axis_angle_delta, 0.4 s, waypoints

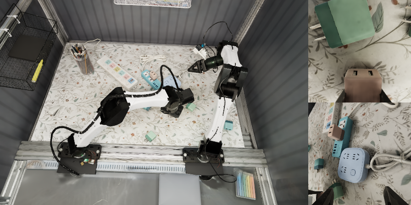R 458 -260 116, 5 81 -58, 67 -46 -59, 66. L 228 -153 26, 22 -11 -97, -46 -89 0, 39. Camera -190 -47 900, 47 0 -88, 3 -100 2

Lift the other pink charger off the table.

right position: 0.0 0.0 0.0; gripper: 6.6
left position: 0.3 -0.3 -0.1; rotation: -0.65 0.72 -0.25 0.5; gripper: 2.8
